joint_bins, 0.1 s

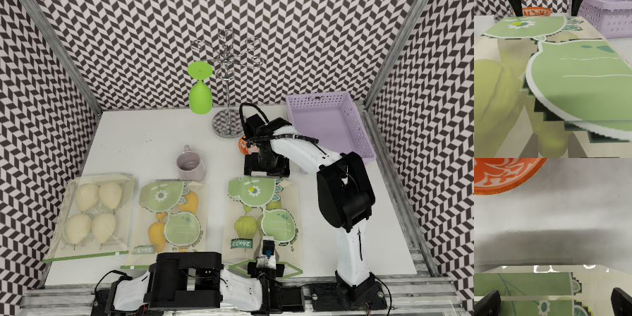R joints 30 119 97 -65 2 35, 362 -103 74, 6 -1 -100, -10 -99 0, 94. L joints -92 129 67 -10 -74 -72, 150 -90 23, 96 -11 -27, -11 -99 0, 25. Camera -88 -14 861, 55 0 -83, -2 -100 -2

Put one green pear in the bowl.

131 124 130 121 128 131 255 128 128 128 128 128 128 56
